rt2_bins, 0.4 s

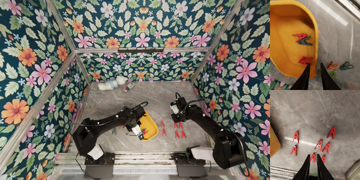R 250 -250 102, 20 4 -98, 27 -96 2, 18. L 189 69 94, 6 -10 -99, -51 85 -12, 25. Camera -109 54 904, 63 1 -77, 0 -100 -1

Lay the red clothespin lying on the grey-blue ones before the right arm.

0 120 154 129 123 124 189 209 130 139 127 128 136 187 183
